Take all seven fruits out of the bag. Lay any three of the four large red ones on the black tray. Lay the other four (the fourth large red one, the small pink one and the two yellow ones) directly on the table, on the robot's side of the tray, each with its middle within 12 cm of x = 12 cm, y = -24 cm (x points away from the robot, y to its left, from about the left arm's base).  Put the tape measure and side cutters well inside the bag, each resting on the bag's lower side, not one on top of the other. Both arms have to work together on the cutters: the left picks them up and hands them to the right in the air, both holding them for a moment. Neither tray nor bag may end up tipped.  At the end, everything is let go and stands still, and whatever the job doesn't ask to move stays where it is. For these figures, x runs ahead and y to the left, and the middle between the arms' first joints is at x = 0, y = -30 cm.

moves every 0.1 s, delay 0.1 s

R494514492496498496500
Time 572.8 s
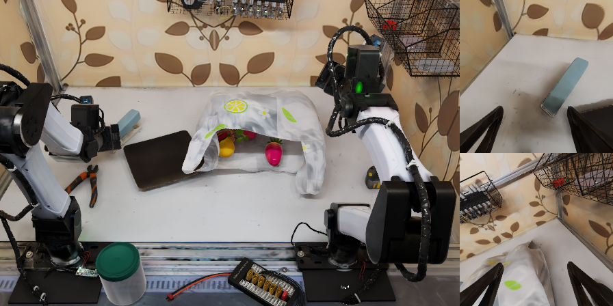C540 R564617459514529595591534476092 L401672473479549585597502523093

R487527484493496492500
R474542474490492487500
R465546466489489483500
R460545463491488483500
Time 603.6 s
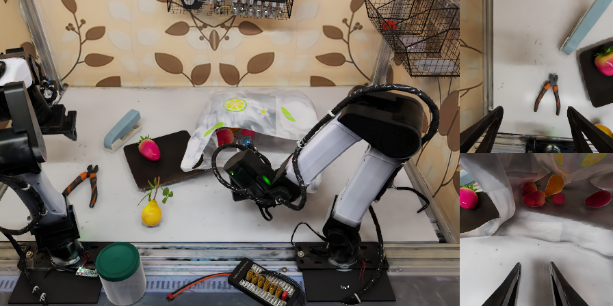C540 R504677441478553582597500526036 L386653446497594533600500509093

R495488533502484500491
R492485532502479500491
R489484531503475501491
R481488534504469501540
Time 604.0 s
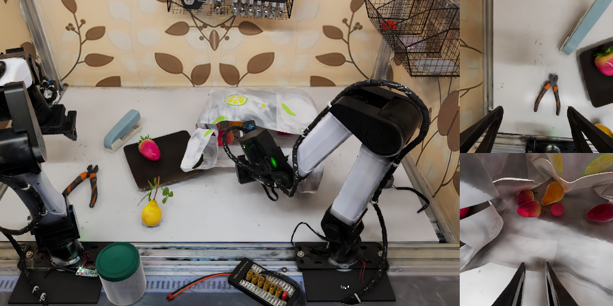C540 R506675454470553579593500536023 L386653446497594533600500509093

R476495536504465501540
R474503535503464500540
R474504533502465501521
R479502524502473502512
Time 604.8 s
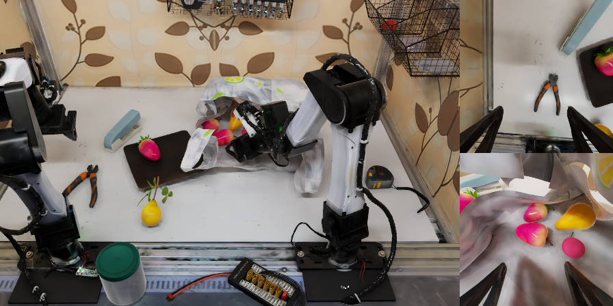C540 R501679474442553561573501568083 L386653446497594533600500509093

R495498496500496501500
R497499497
R498499497
R498499498
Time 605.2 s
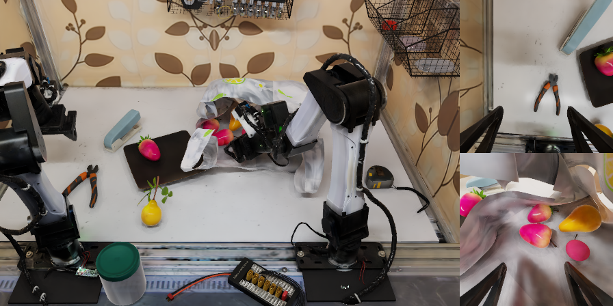C540 R500678473440553560571502570083 L386653446497594533600500509093

R499500498
hold
hold
hold
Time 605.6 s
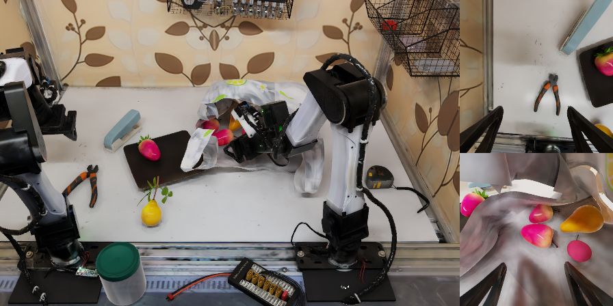C540 R500678473439553559571502571083 L386653446497594533600500509093

R493501509501501500500
R485503519502502501500
R480507527502503501500
R478511528501504501500
R478511524500504500500
R478510522499503500500
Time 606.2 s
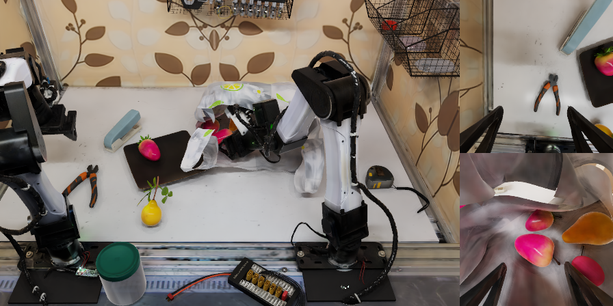C540 R493682481440553560571501570083 L386653446497594533600500509093

R482508518499502500500
R485509514499500500500
R492510506
R496510501497501499500
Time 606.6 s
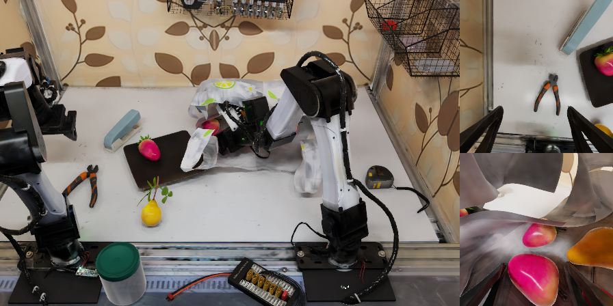C540 R488683487439551561571500571083 L386653446497594533600500509093

R498507498497501499495
R498506498498501499495
R498506498498501499491
R497505498498501499491
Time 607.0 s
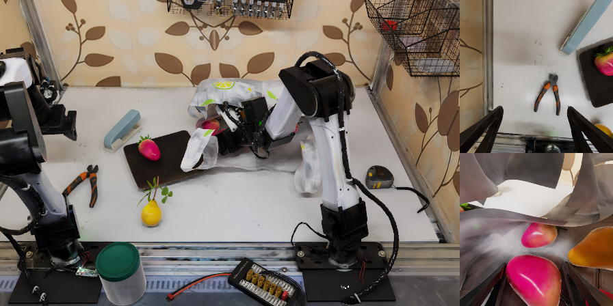C540 R488683487439552560571501571077 L386653446497594533600500509093

R498505499498501499491
R500505499498501499491
R501505499498501499491
R502505498498501499491
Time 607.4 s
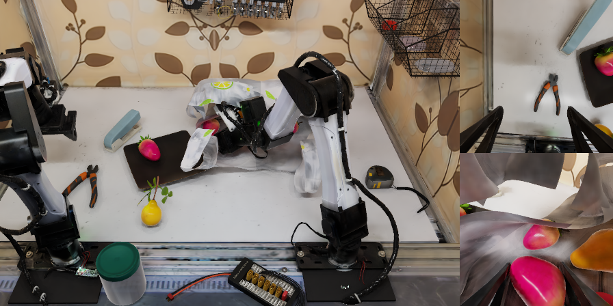C540 R487683487439552560571501571067 L386653446497594533600500509093

R501505498498501499491
R501505498498500499491
R501505498498500499495
R501505498499500499495
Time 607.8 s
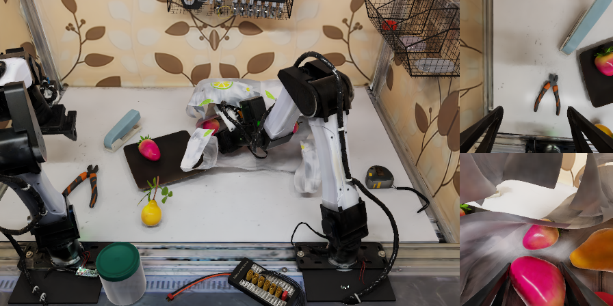C540 R487683487439552560571501570066 L386653446497594533600500509093

R502500497498501499495
R502494497497502499506
R501491497498501499500
R501488497499499500500
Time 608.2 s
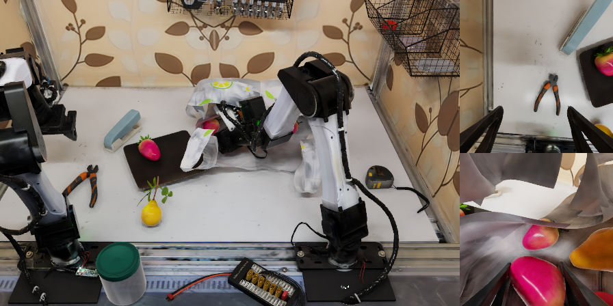C540 R487683487440553560572501570066 L386653446497594533600500509093

R502489497
R501488498
R501488499
R501488499
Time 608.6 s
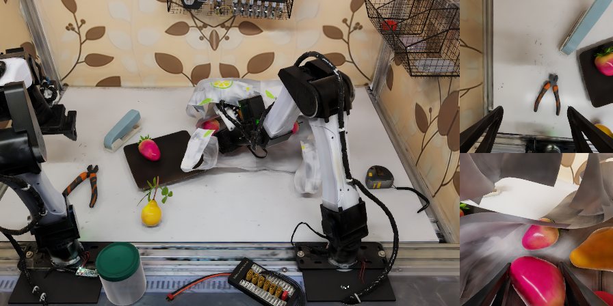C540 R487683487441554560572502570066 L386653446497594533600500509093

R501488499
R501488499
R501489499
R500489501503499501500
R499489502504499502500
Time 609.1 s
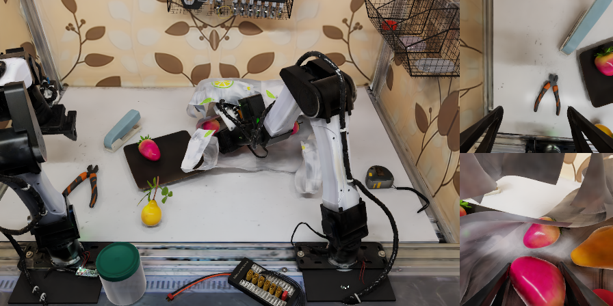C540 R487683486441556558571503570066 L386653446497594533600500509093

R499491502504500502500
R500493502503500501500
R499495503
R499495503
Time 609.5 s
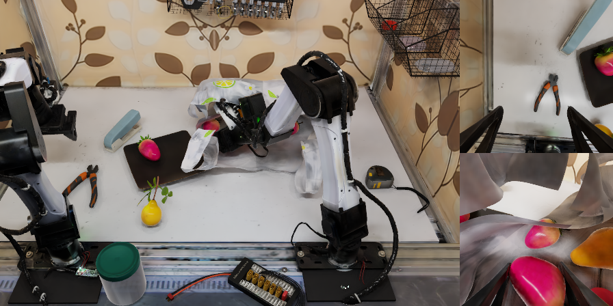C540 R487682486440555558571503570066 L386653446497594533600500509093

R499495503
R499496502
R500498502
hold
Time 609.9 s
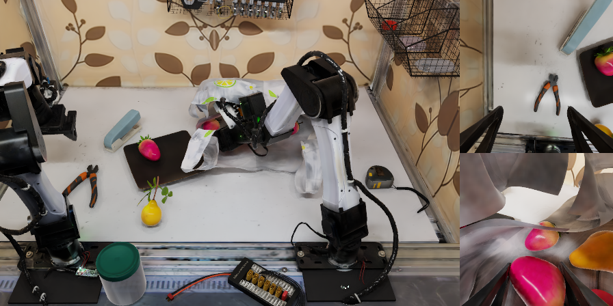C540 R487681486440553559571502571066 L386653446497594533600500509093

hold
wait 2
R513501491500508500500
R525502481500515500500
R537503469500521500500
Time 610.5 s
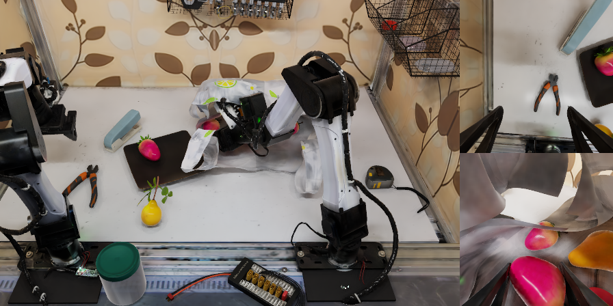C540 R491681483443554562574501568066 L386653446497594533600500509093

R539500466500525501500
R534496463500526501500
R531494462500526501500
R526495459500526500500
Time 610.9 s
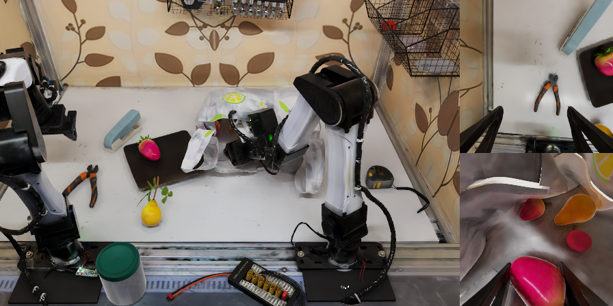C540 R501681469457555572586500552066 L386653446497594533600500509093

R524498456499525499500
R521504450497523497500
R521510446496521496500
R525516439494513492500
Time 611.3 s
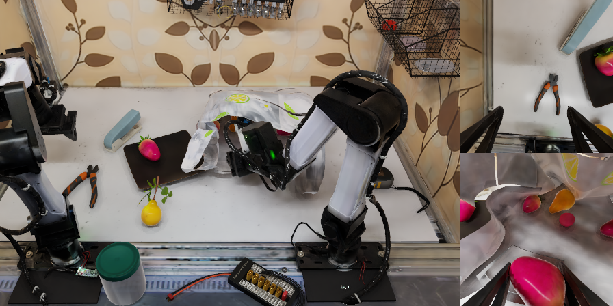C540 R502676453466552578592500539066 L386653446497594533600500509093

R530520434492507488500
R522500436489499486500
R510479439488494486500
R491457451486490487500
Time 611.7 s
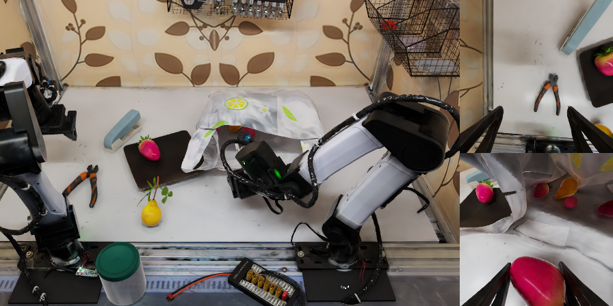C540 R502671432462557573589500546066 L386653446497594533600500509093

R477444460485489487500
R462452476485491486500
R450464484485492486500
R441489502486496485500
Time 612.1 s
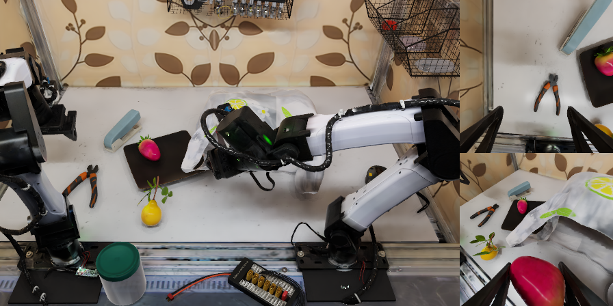C540 R484645424453563562582506556066 L386653446497594533600500509093

R434504514488499486500
R432514523489501488500
R431517529490501490500
R449533543491501491500
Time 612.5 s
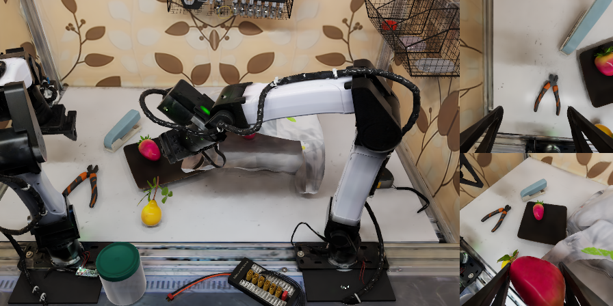C540 R459645431458573555581503558066 L386653446497594533600500509093

R466548552491499491500
R492561554492499490500
R501563552492499491500
R502552539494498494500
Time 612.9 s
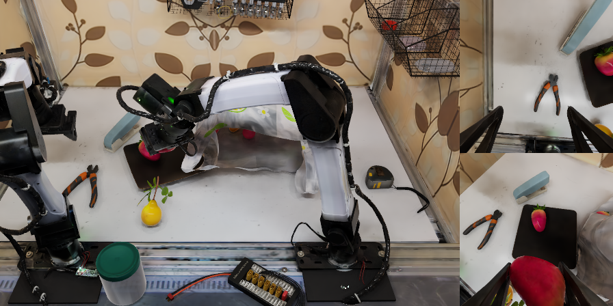C540 R454662450466580549584502555066 L386653446497594533600500509093

R500544530496498496500
R498541523497498497500
R499542519497498497500
R501546517497498496500
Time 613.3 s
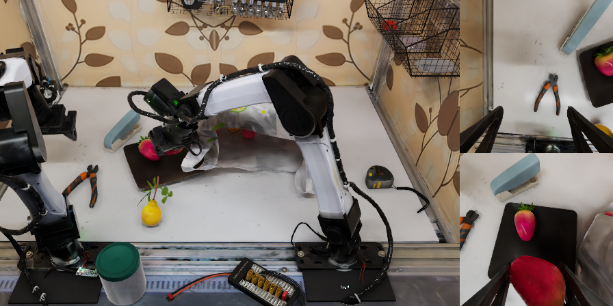C540 R453671459466581547583503555066 L386653446497594533600500509093

R505549516497499496500
R508543514498501495500
R508537510498502494500
R506528504498502495515
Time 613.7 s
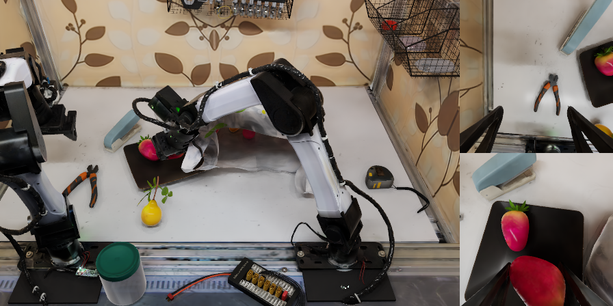C540 R454678463467582547584502555068 L386653446497594533600500509093

R505522501498501495515
R506519501498501495510
R507520500497501495500
R507520500497501495500
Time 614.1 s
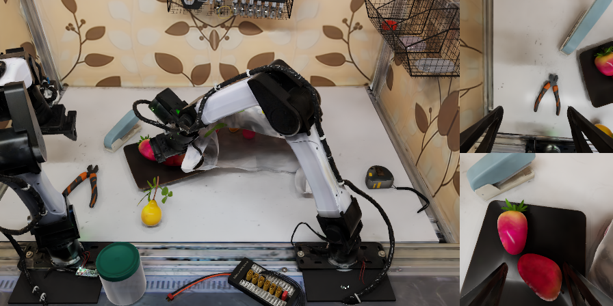C540 R454679463466581547584503555080 L386653446497594533600500509093

R507520500497501495500
R506518500498501495500
R505512499498501496500
R503505499
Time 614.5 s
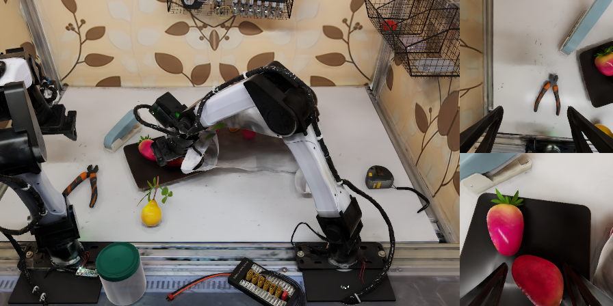C540 R455684463469584546584501554080 L386653446497594533600500509093

R502500500
R501498501
R501498501
R500497501
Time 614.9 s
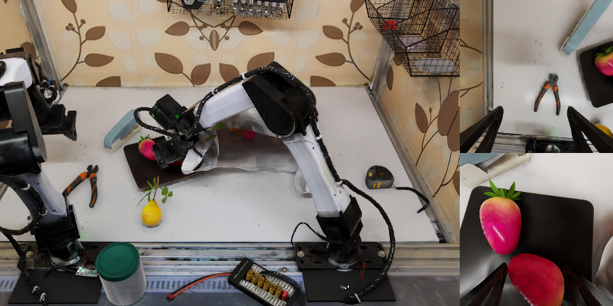C540 R456684463471584545584500554080 L386653446497594533600500509093

R499498501
R499498501
R499498501
hold
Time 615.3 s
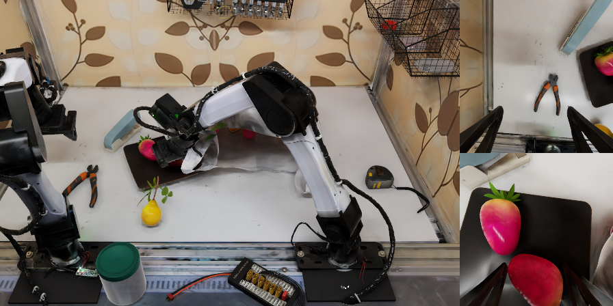C540 R456684463471584546584500554080 L386653446497594533600500509093

hold
R502487491500502499500
R505474482499503498500
R504457474501504499500
R500438468503503502500
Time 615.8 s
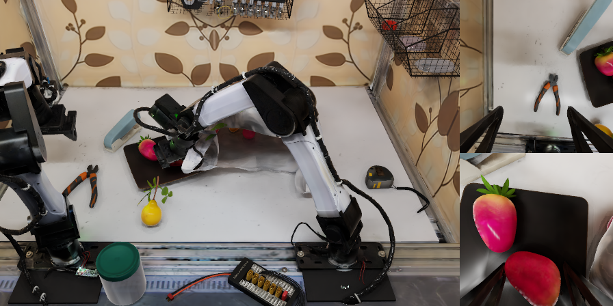C540 R458683461476586545585497552080 L386653446497594533600500509093

R495425459507503505500
R494422454508503507500
R501429445509502506500
R508437439509501506500
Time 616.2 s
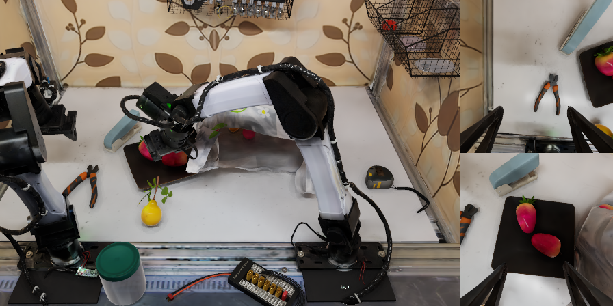C540 R454661447471581551585497552080 L386653446497594533600500509093

R533454443509500506500
R557471450509500507500
R579489462509501505500
R581493472509502507500
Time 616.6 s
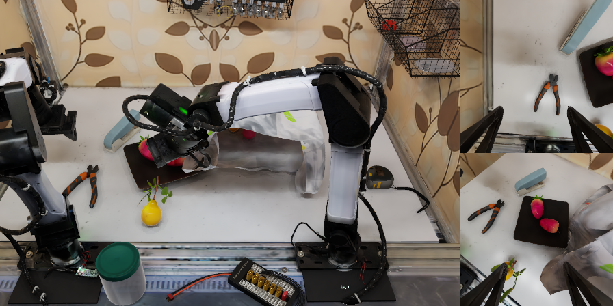C540 R472650428466575557583496555080 L386653446497594533600500509093

R574502483512507512495
R567511489513510515495
R553531501515517517491
R540543511516522518491
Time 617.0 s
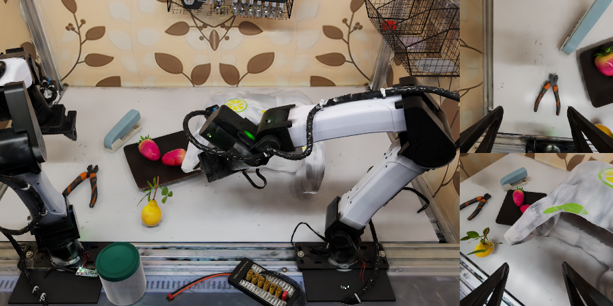C540 R495657424465564568588498547071 L386653446497594533600500509093

R527549516516522516491
R521548517515520515491
R510531525511514512491
R501517532508508510491
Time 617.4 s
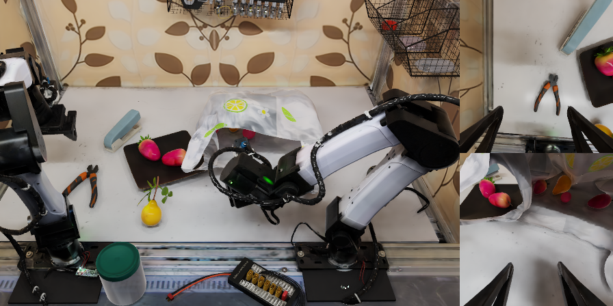C540 R504676427475557579594494533059 L386653446497594533600500509093

R491497542506503510491
R486491544505498507491
R486490539503489504491
R485488536502481502491
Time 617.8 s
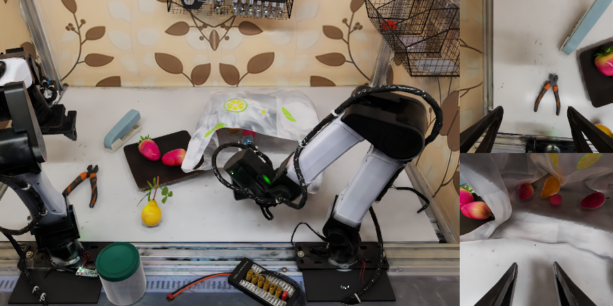C540 R505677441480553582597497525046 L386653446497594533600500509093

R485481535503475503491
R485478534504471504491
R479478535505468504535
R474479537506466505539
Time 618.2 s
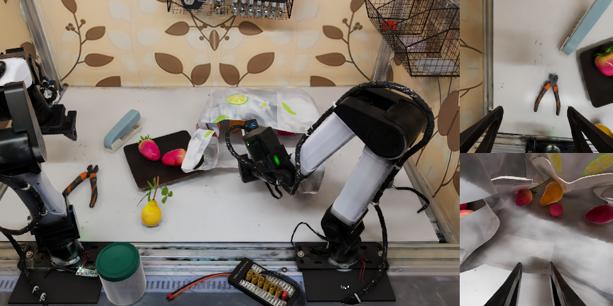C540 R508675455469555578593499538053 L386653446497594533600500509093

R467486540505464504521
R466492540505463503500
R466496539503463503500
R468498536502464503500
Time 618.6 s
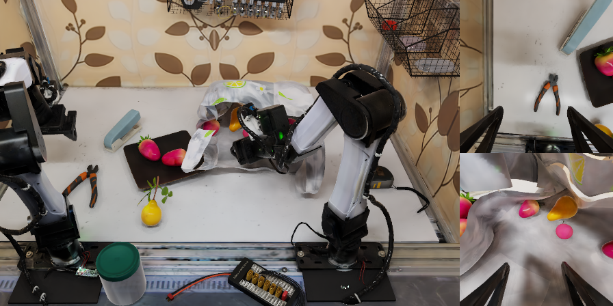C540 R504676472451556567581500559074 L386653446497594533600500509093

R472498533502467503500
R476501528501470503500
R482505516500477502500
R488506505500483502500
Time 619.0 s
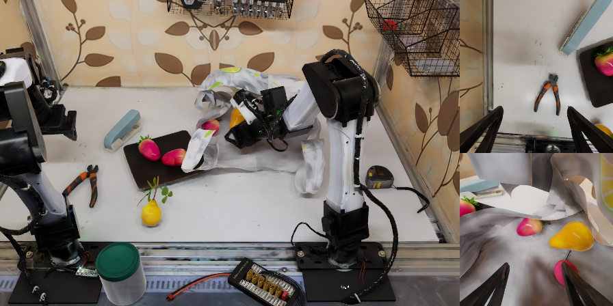C540 R499676487436554555566501575074 L386653446497594533600500509093

R491504494500488502500
R492501492500491502500
R493498493500493503500
R494498494500494503500
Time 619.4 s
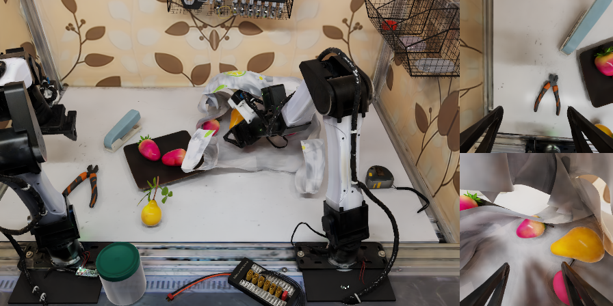C540 R498678487433554551561501579074 L386653446497594533600500509093

R494498495500495503500
R495498495500495502500
R495498496500496502500
R497498497
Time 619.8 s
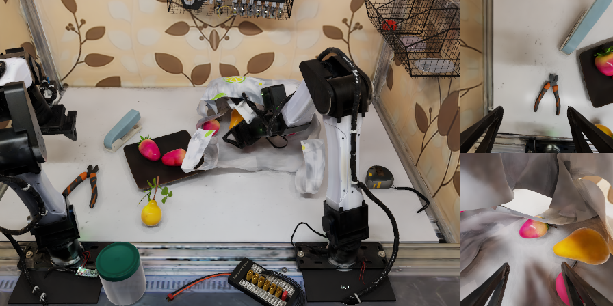C540 R497678486431553548558502581074 L386653446497594533600500509093

R498499499
hold
hold
hold
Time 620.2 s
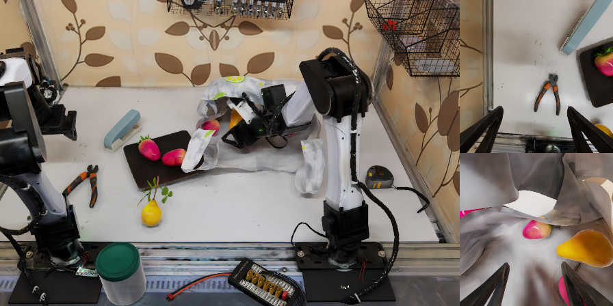C540 R496678485429553547557503582074 L386653446497594533600500509093

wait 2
R492499511502507500500
R483499520502513501500
R477502526502513501500
R470504523502511501500
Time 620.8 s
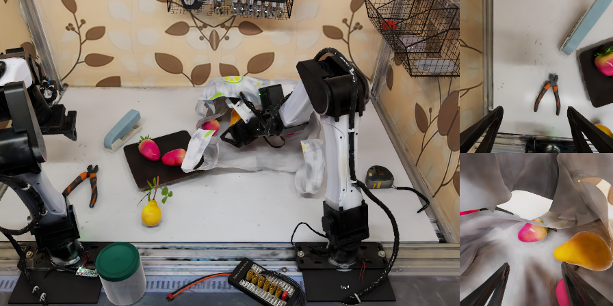C540 R492679489432553552562502579074 L386653446497594533600500509093

R473507522501508501500
R476510521500506501500
R482514515499504500500
R487518508497502499500
